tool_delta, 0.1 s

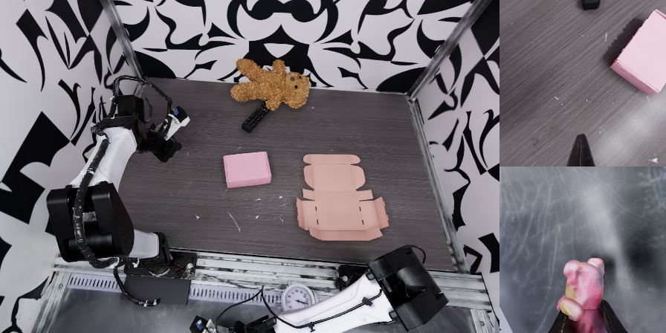R -46 769 -73, -33 93 -15, 42 29 86, 28. L -213 692 457, 41 83 39, 71 -2 -70, 0. Camera 840, 1 87 49, 100 -1 0

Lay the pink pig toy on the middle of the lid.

R499500489498501501476 L500500500500500500500
